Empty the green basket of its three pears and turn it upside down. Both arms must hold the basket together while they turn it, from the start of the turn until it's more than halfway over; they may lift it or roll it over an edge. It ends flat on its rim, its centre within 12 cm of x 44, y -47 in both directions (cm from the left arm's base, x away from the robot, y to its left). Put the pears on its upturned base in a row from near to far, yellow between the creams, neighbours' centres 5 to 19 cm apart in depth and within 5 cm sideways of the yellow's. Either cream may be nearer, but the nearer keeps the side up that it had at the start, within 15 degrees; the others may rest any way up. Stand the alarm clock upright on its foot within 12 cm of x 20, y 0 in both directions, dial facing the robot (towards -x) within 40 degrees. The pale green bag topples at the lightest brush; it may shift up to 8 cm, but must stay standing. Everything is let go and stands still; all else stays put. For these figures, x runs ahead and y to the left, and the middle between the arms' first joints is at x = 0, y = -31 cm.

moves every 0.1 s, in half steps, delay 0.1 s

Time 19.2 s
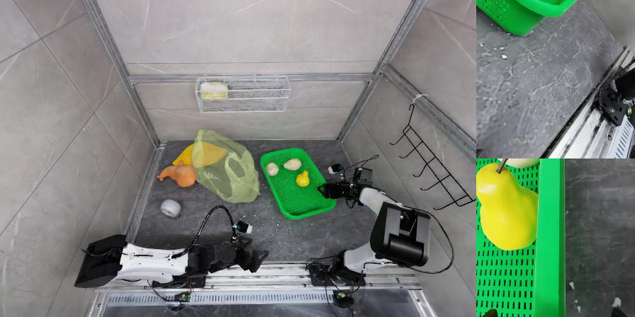C550 R604705371468573560594518528071 L522693300585539537553442438092

L518452496501502478500
L513460496501502483500
L509470497500502487500
L506480498500502494500
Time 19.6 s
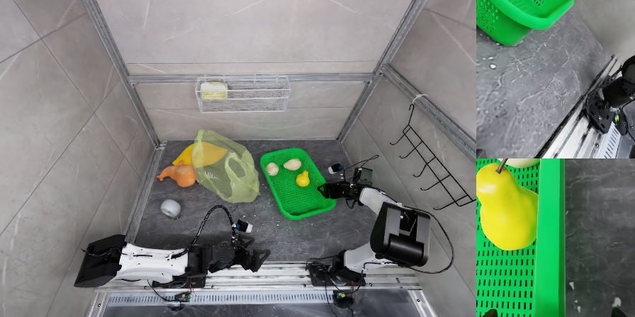C550 R604705371468573560594518528071 L523688300587532536548439438092

L506488498
L504494499
L504496499
hold
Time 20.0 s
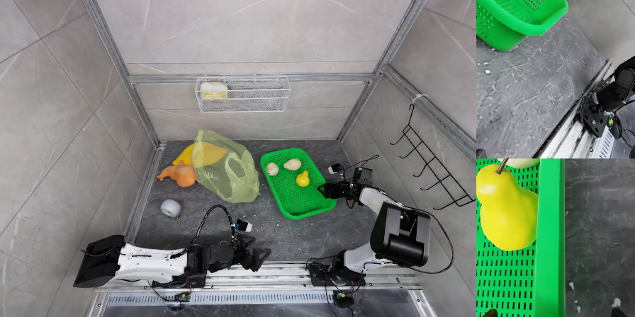C550 R605705371468573560594518528071 L523687300588531537548438438092

hold
hold
L499504498
L499506498
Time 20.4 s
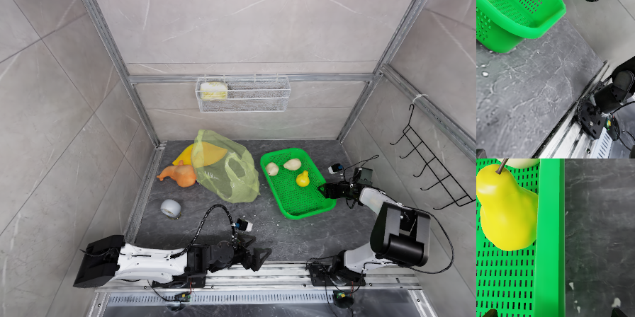C550 R605705371468573560594518528071 L524686300588530536547438438092

L497506499
L499506498
L499504498
hold
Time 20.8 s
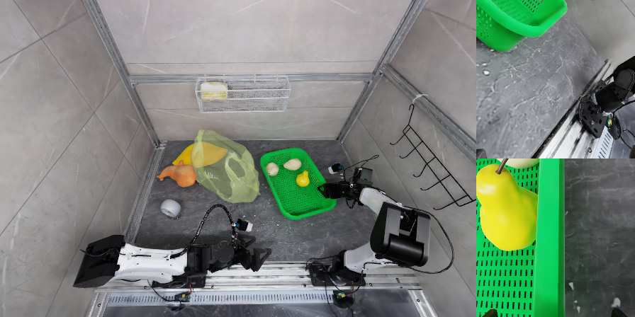C550 R605705371468573560594518528071 L524687300588531536548438438092

hold
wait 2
R500500500502500499495
R500500500502500499495
R500500500502500499492
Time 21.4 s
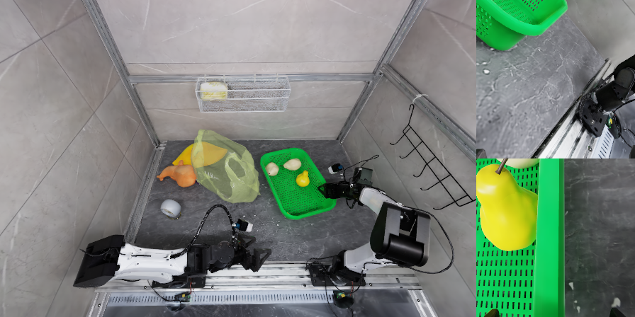C550 R605705371468573560594518528067 L524687300588532536548438438092

R500500500500500500492
R500500500500500500492
R500500500500500500492
R500500500500500500492
